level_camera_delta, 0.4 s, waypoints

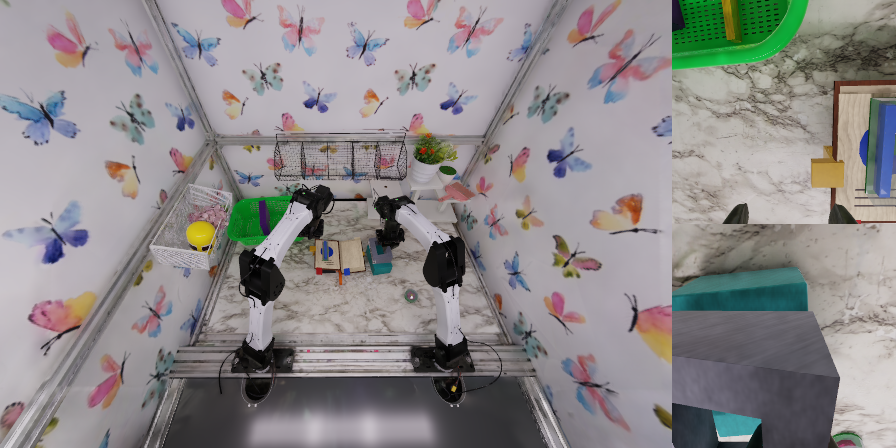R 215 774 513, 3 100 -4, 100 -3 7, 20. L -109 678 509, -21 94 25, 98 21 4, 43. Camera 888, 0 77 64, 100 0 0

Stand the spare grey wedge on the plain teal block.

R492516508505501502480 L500500501500500501501
